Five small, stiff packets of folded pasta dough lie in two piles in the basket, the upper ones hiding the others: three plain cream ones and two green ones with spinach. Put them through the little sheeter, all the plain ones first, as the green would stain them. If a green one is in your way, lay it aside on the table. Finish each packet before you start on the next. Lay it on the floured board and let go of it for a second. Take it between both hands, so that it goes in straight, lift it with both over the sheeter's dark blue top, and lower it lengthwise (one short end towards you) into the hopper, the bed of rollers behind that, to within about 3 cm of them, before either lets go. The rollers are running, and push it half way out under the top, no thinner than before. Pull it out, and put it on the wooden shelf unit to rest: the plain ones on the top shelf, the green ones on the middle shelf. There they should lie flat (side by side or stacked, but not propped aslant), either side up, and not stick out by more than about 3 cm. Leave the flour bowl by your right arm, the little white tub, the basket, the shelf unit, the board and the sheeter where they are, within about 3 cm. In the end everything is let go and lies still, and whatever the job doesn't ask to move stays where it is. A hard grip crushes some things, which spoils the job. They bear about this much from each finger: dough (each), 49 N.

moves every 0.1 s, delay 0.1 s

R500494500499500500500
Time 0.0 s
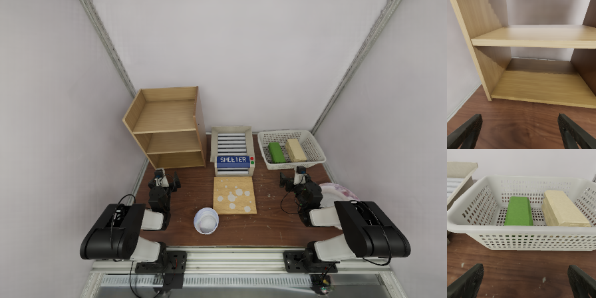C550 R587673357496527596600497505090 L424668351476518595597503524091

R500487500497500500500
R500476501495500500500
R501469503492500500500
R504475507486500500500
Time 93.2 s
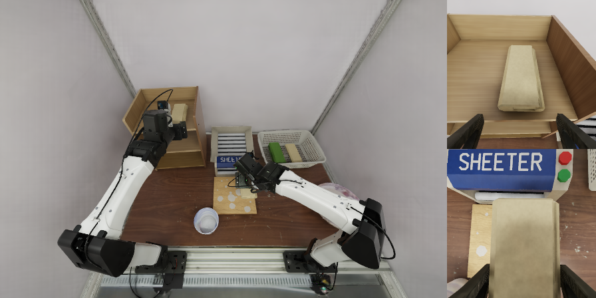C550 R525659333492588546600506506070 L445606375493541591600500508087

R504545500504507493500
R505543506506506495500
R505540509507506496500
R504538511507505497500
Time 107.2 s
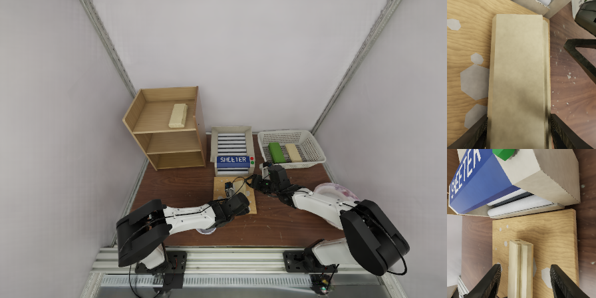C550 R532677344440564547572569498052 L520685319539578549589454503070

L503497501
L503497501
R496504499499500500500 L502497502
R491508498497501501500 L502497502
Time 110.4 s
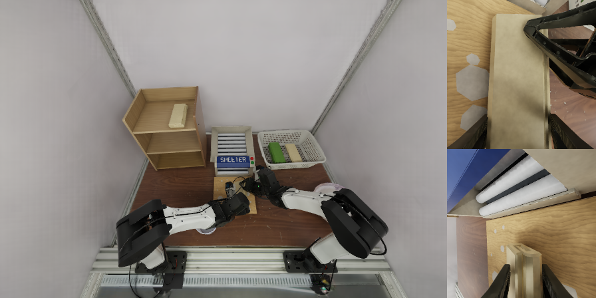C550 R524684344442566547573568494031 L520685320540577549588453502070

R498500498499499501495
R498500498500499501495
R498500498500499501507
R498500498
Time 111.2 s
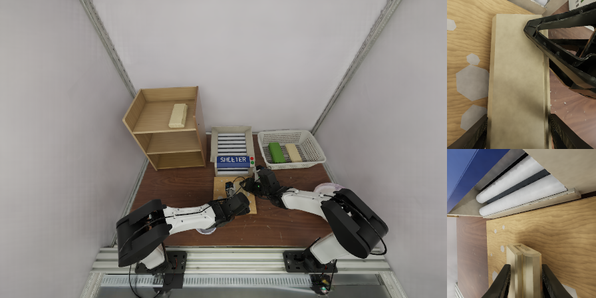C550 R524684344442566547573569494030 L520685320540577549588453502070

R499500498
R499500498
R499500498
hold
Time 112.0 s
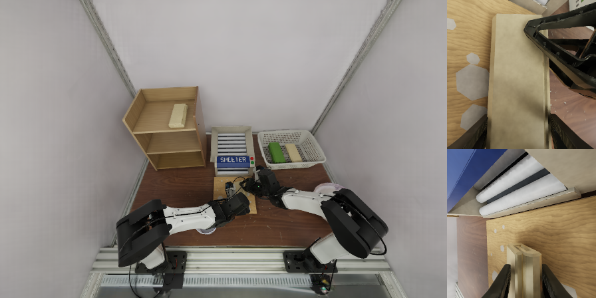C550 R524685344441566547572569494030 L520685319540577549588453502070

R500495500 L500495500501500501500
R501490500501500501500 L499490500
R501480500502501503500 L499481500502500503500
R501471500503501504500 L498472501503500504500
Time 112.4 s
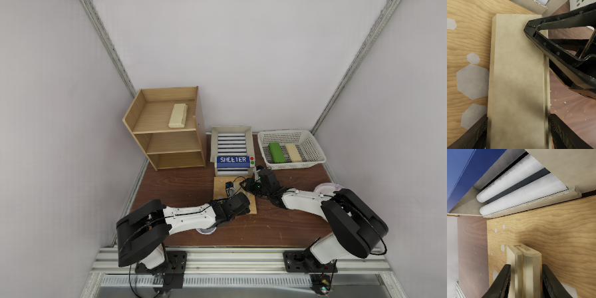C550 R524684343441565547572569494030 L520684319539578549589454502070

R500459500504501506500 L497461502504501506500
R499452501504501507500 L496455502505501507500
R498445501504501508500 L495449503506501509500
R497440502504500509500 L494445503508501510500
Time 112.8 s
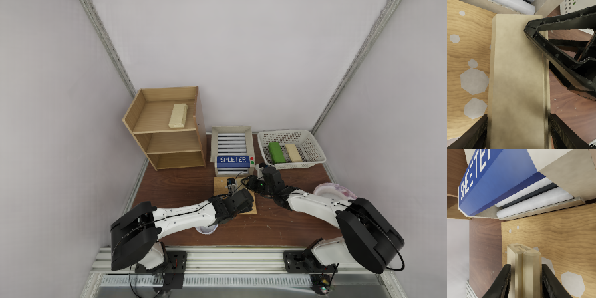C550 R525672344438560551567574496030 L521672319536579549591458501070

R496443507504500509500 L492448508508501510500
R494448511504499508500 L491453513508502510500
R492460520503499508500 L489464522507502509500
R491468527503500507500 L488472529506503508500
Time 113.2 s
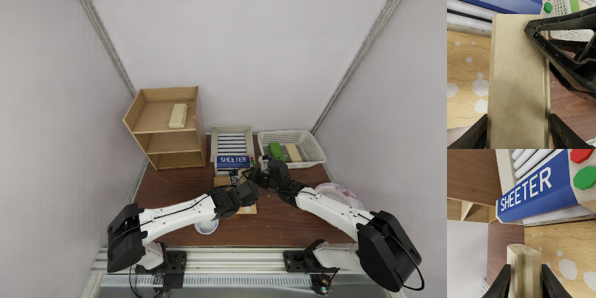C550 R524656347433551554560580500030 L520657323529579554594466500070

R490479536503500505500 L489483535506503507500
R490489542502501504500 L489492540505503507500
R491496544502501503500 L491499543504504506500
R493498545502502502500 L492501544504504505500
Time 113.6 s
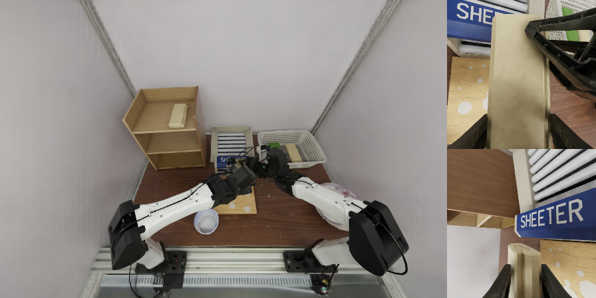C550 R520651358429545554555584502029 L516653334525579556595470499070

R493496547503502502500 L493500545504504505500
R493494548504502502500 L493498546505504504500
R494493549505503502500 L494498547505504504500
R494493548505503502500 L494499547505504504500
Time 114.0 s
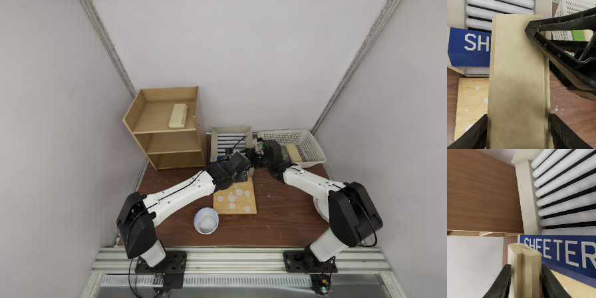C550 R517651372427542555552586503029 L513653348523579557596473498070

R494493548505503502500 L494499547505504504500
R494493549505503502500 L494499547505504504500
R493493549505502502500 L493499547505504503500
R493493549505502502500 L493499547505504503500
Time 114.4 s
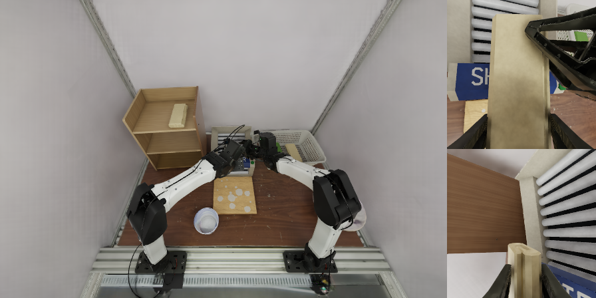C550 R514651386426538556548587505029 L510653362521578559597477496070

R493494548505503502500 L494500547505504503500
R494496548505503502500 L495501546504504503500
R495497547504503503500 L495503545504504503500
R493499547504502503500 L494505544504504504500
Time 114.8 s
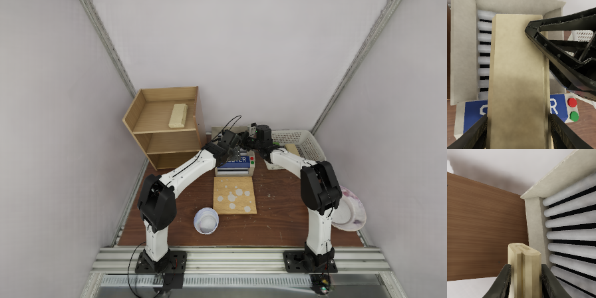C550 R512650400426532558545589508029 L507653377518576562598481495070

R493501546503502504500 L493506543503504504500
R493502545503502504500 L494507543503504504500
R495506541503502504500 L495511538503504504500
R496509537503502503500 L496515534502504503500
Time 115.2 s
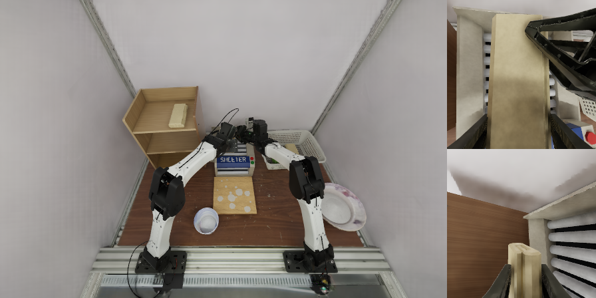C550 R509651414424526560540591512029 L504655391515575565599486494070

R497518527502502502500 L498523524502504502500
R499523521502503501500 L501527518501504501500
R501517514502502500500 L503522511501503501500
R502516511503502500500 L504522508502503500500
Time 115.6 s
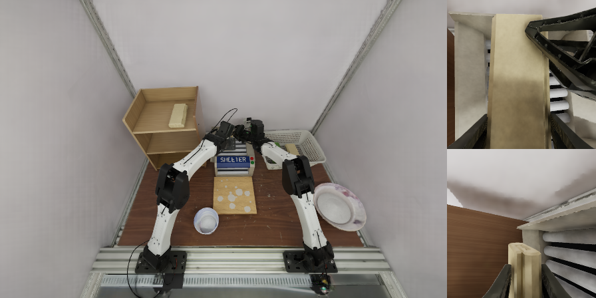C550 R507658420423525559538592510029 L502661396513576564599488493070

R503514509504502499500 L504521506503503499500
R503514507504503499500 L504521504503503499500
R502512506504503499500 L504518503503503499500
R502510505504503500500 L504516502502503500500
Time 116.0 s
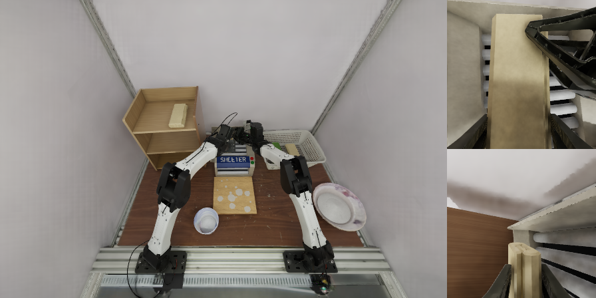C550 R508663420423525559538592510029 L502667397514575564599488492070

R501507506504502500500 L503513503502502500500
R501507506504503500500 L503513503502502500500
R501507506504502499500 L503513503502502499500
R501510506503502499500 L503515502
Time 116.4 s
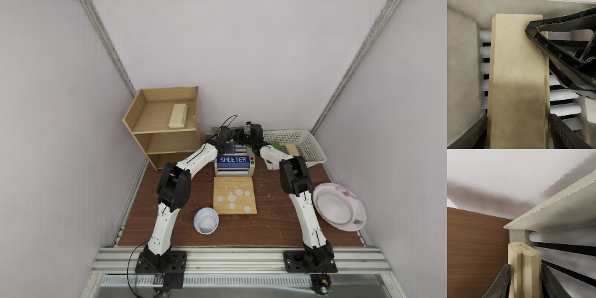C550 R508664420423525559538592511029 L502668397514575565599488492070

R501512505503502499500 L503517502
R501510505503503499500 L503515502
R502507505503503499500 L504512502
R501505505503503499500 L503510502
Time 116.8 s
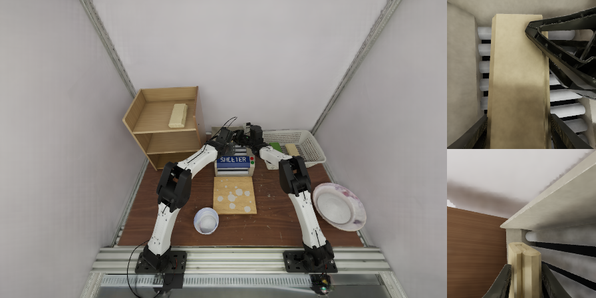C550 R508666420423524559537592511029 L502670397514575565599488492070

R502504506503503499500 L503510502
R501505505503503499500 L503510502
R501505505503503499500 L504510502
R501504505502503499500 L503508501
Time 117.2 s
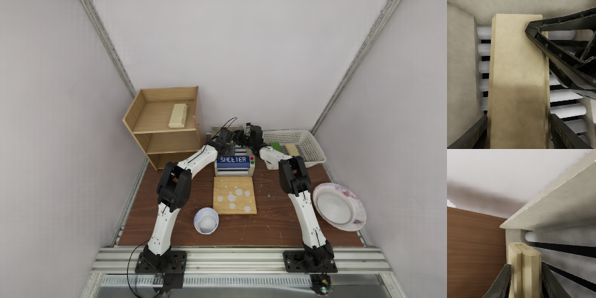C550 R508667420423524559537592511029 L502671397514574565599488492070

R501502504502502499500 L503506501
R501500504 L503504500
R501498503 L503502499
R500498502 L502501499
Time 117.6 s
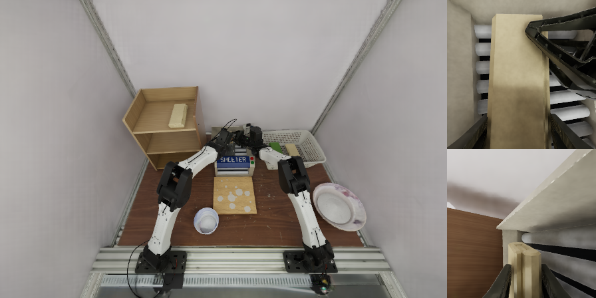C550 R508668421424524561538592512029 L502672398515574566599488491070

R500497502
R500497501
R500497501
R500497501
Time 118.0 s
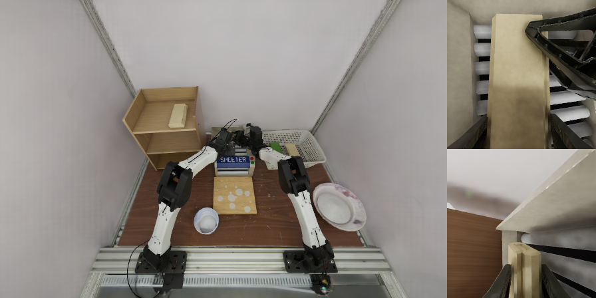C550 R508668421424524561538592512029 L502672398516574566599488491070

R500498501
R500498501
R500497501
R500497501
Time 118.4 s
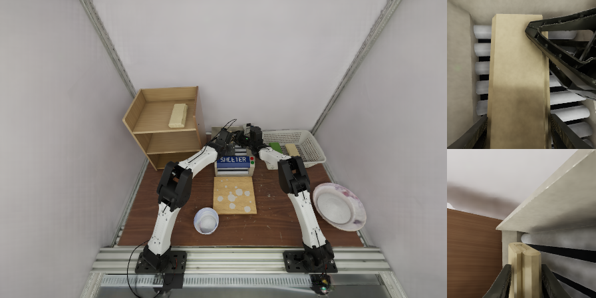C550 R508668421424524561539592512029 L502672398516574566599488491070

R500498501
R500498500
hold
hold
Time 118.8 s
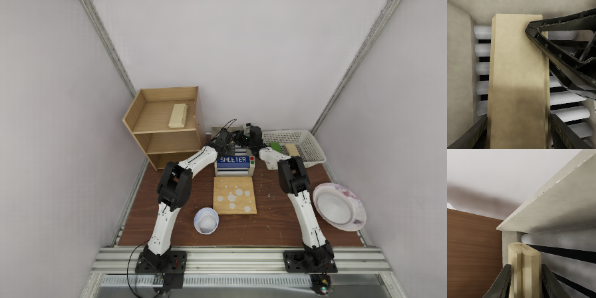C550 R508668421424524561539591512029 L502672398516574566599487491070

hold
hold
hold
hold
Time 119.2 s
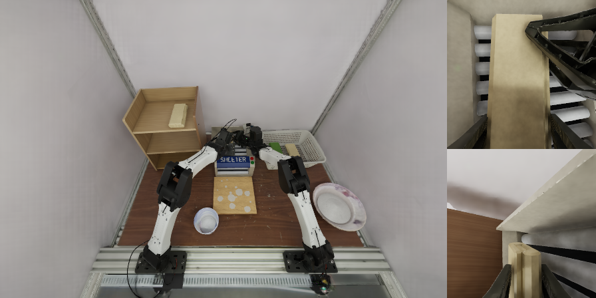C550 R508668421424524561539591512029 L502672398516574566599487491070

hold
hold
hold
hold
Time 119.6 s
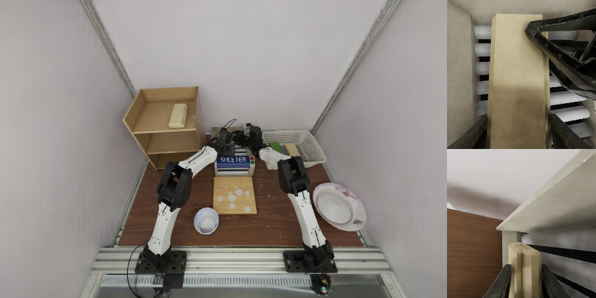C550 R508668421424524561539591512029 L502672398516574566599487491070

hold
hold
hold
hold
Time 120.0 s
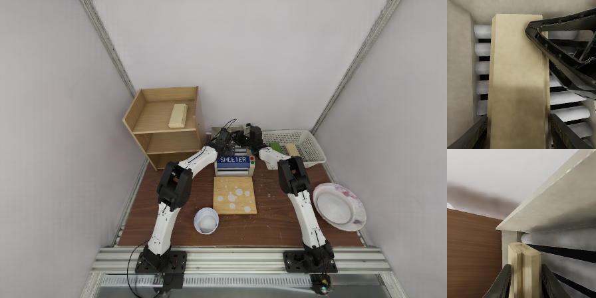C550 R508668421424524561539591512029 L502672398516574566599487491070

hold
hold
R500498501
hold
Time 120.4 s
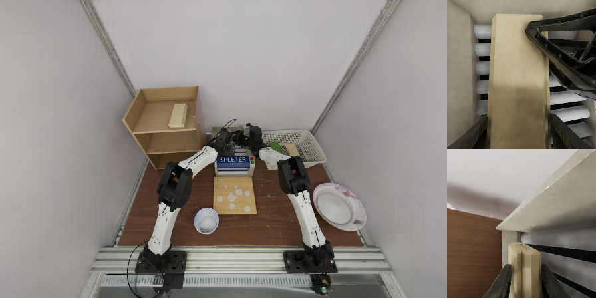C550 R508668421424524561539591512029 L502672398516574566599487491070

hold
hold
hold
R500498501
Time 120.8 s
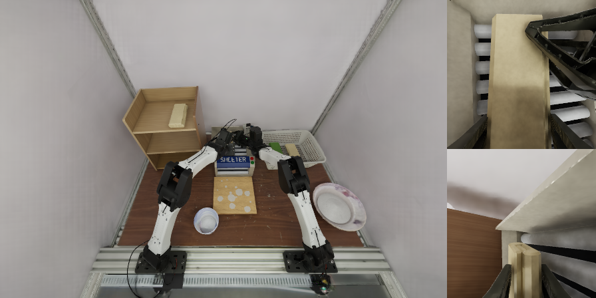C550 R508668421424524561539591512029 L502672398516574566599487491070

R500498501
R500498501
R500498501
R500498501
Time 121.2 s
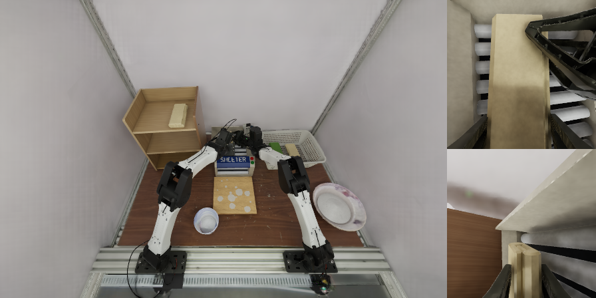C550 R508668421424524561539591512029 L502672398516574566599487491070

R500498501
hold
hold
hold
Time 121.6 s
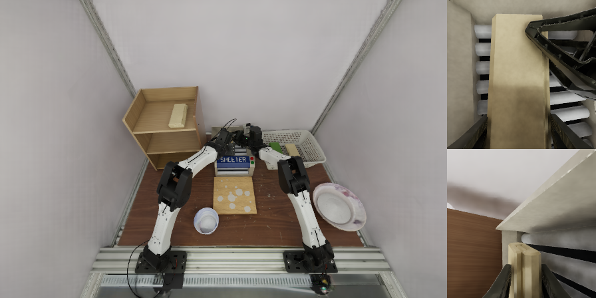C550 R508668421424524561539591512029 L502672398515574566599487491070

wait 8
R501499500501500500514
R501499500501500500509
R505500500
R509500499
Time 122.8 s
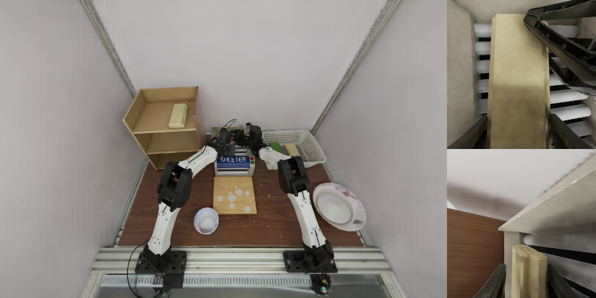C550 R508667422424523561538591513040 L502672398515574565599488491070

R516497499 L500500501501499500516
R524493499 L500500501501499500516
R528487496499499497500 L499500500500499500512
R533476495499500495500 L496504498
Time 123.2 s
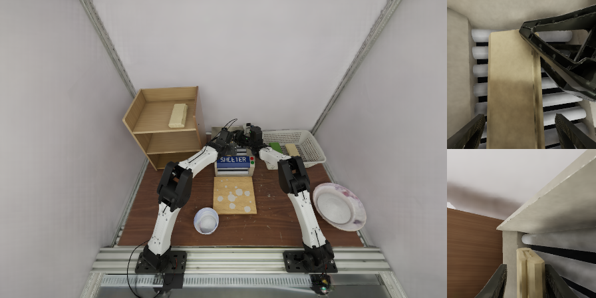C550 R509669421424525560539591512038 L504671398517572567599487489085

R536460493500500491500 L494500497498498501505
R541452493499501487500 L494495496498499501505
R543457488498501484500 L495485494
R544476484494500481500 L496475493
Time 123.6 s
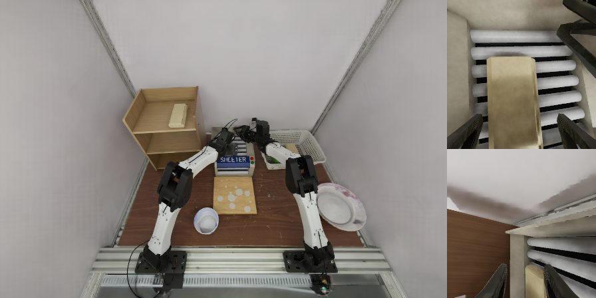C550 R519652422427526563546587518038 L504671398516573567599487489090

R548503480489500479500 L496465489
R553522480486501478500 L495460485499498501500
R557530479486501478500 L495468475499497502500
R557529477487501479500 L496478467499496503500
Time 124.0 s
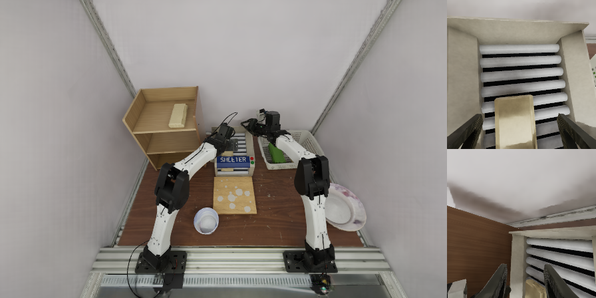C550 R531648419432539563560578517038 L503658397517570569599487489090

R557523476488501479500 L496493458498496504500
R555520474489500480500 L494506453498494505500
R555520473489500480500 L493513453499493505500
R555519473489500480500 L493511455502492504500
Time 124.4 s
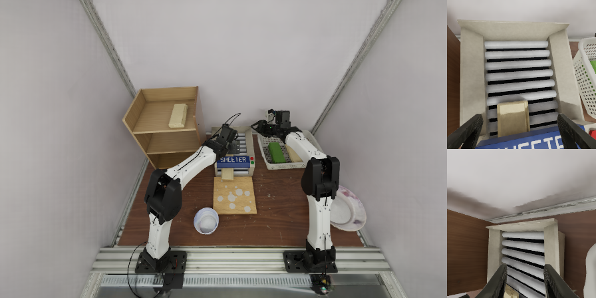C550 R546650417441551562573567514038 L504654383513570570599491490090

R555518472489500480500 L493506458504492503500
R555515472489500481500 L493501459505492502500
R555513471490500481500 L493501460506491502500
R555512470490500481500 L493504460505491502500
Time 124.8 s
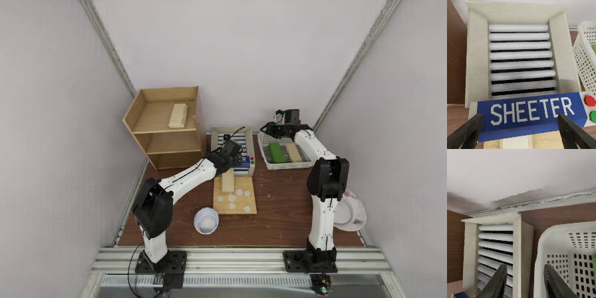C550 R561652414452563561584554511038 L505654368509567573600494493090

R554512470490500481540 L493512460505491503500
R554512470489500482540 L492517461504490504500
R553512469489500482534 L491524463504490504500
R553513468489501482513 L492527465504490504500
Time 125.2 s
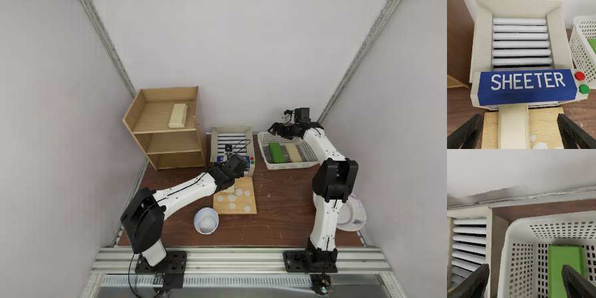C550 R576653411464571561592539510083 L507657354505564577600497497090

R552516467489501482507 L491532468505490503500
R552518467489500483500 L492534470505491503500
R550524467489500483500 L492534475505491502500
R549532466487500484500 L492532479505491502500
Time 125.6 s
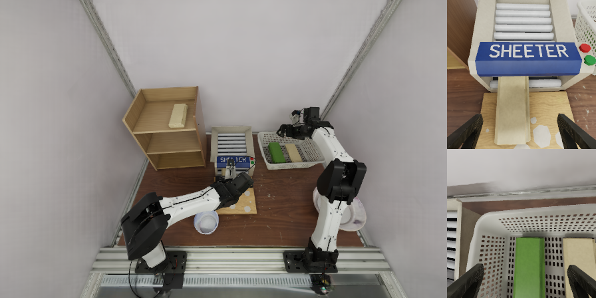C550 R590653409477576561597522509089 L508666343500561580600499500090

R544540466487501486500 L492529485504492502500
R538539468488500488500 L490529488502493504500
R530534471489500491500 L489528491500494505500
R525526476492500492500 L488523494499495506500
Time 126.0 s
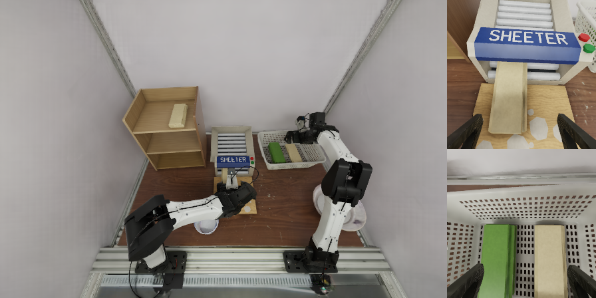C550 R601662404487581557599511507089 L509669340499557582600496504090

R520521478493501494500 L487521495499496506500
R518521478493501495500 L487520496498497506500
R516519478492501496500 L487520496498497507500
R514516478493501497500 L487520496498497507500
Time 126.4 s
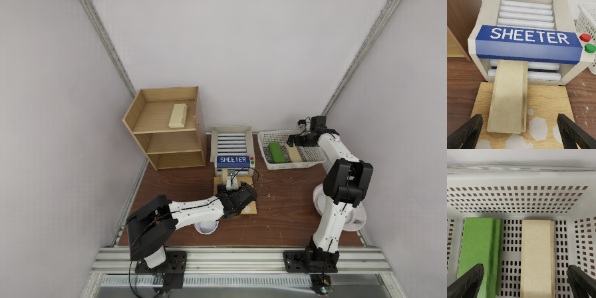C550 R606666403493582556600504508089 L509669340498556583600495506090

R513516478492502498500 L487520495497497507500
R512518477492502499500 L489518495497498506500
R512518477492502499500 L492511496498499505500
R512519476491501499500 L495505498499500503500
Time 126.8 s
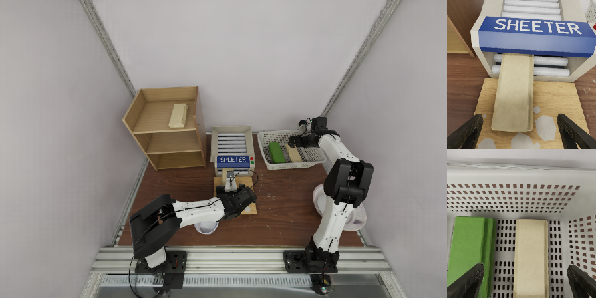C550 R608668403495582557600501508089 L506674339494557582600500508090

R511517476491501499500 L497502499
R508514477492501500500
R506514477492502501500
R505514477491502501500
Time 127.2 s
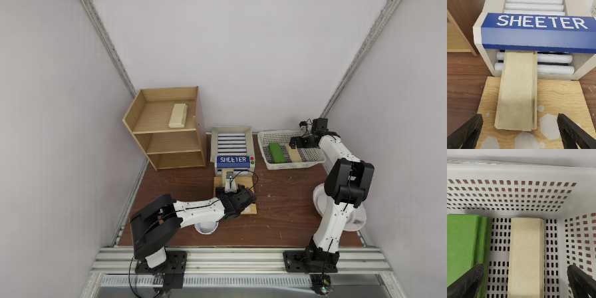C550 R610669403496582557600499508089 L506674338493557582600501508090

R505512477491502501500
R505511477492502501500
R504511479492502501500
R502509483493501501500
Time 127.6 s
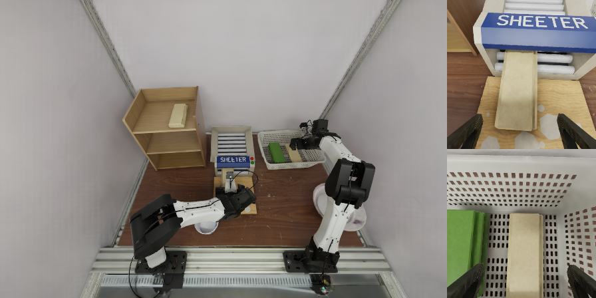C550 R611670400497584554600499507089 L506674338493557582600501508090

R500506490495500501500
R498504494497500501500
R498502497
hold
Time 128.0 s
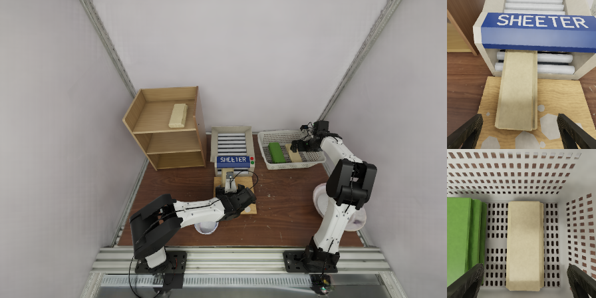C550 R611672397497586550600500506089 L506674338493557582600501508090

hold
hold
hold
hold
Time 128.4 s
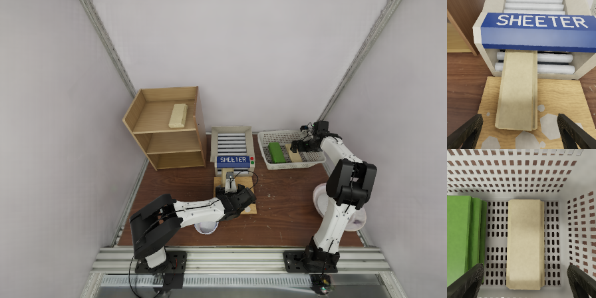C550 R611672397496586550600500506089 L506674338493557582600502508090

hold
hold
hold
hold
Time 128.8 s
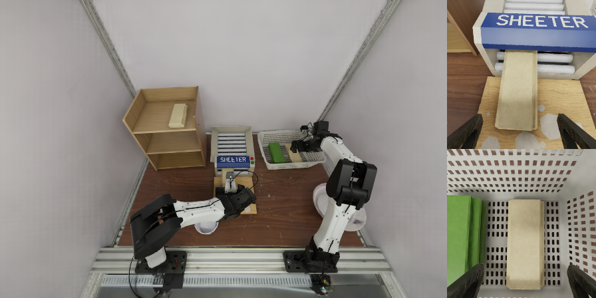C550 R611672397496586550600500506089 L506674338493557582600502508090

hold
hold
hold
hold
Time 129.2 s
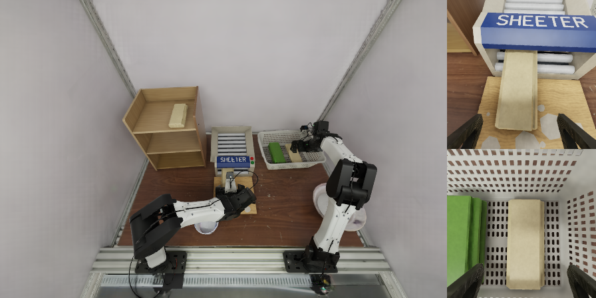C550 R611672397496586550600500506089 L506674338493557582600502508090

hold
hold
hold
hold
